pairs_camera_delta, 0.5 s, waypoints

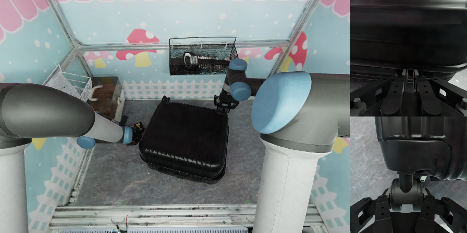R 275 -41 939, -1 65 76, -96 -22 18, 42. L -172 129 890, 84 44 33, -16 77 -62, 10. Camera 880, -1 -63 -78

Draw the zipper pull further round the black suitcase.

R: position x=+0 y=+0 z=+0 grip=-40 | L: position x=-17 y=+50 z=-37 rotation rx=-0.8 ry=+1.9 rz=-10.6 grip=-1
